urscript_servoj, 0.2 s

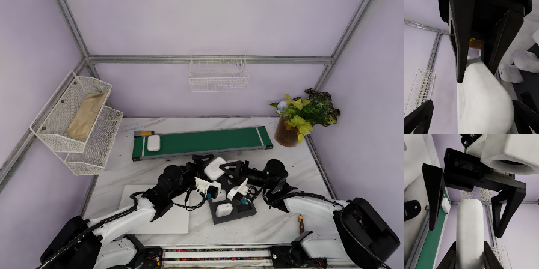R joints 29 77 27 50 -44 -89, 256 -21 227, 29 96 -1, 2 1 100, 27. L joints -41 68 30 29 12 77, 267 22 225, 58 -80 -17, -31 -2 -95, 92. Camera -119 70 887, 64 -2 -77, -2 -100 1
servoj([0.5066, 1.3440, 0.4689, 0.8699, -0.7674, -1.5577]) # right
rq_move(180) # right
servoj([-0.7173, 1.1879, 0.5155, 0.4974, 0.2159, 1.3407]) # left
rq_move(4) # left

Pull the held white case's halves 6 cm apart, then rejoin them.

servoj([0.5066, 1.3440, 0.4689, 0.8699, -0.7647, -1.5555]) # right
rq_move(223) # right
servoj([-0.8547, 1.1592, 0.7504, -0.0693, -0.0977, 0.8409]) # left
rq_move(1) # left
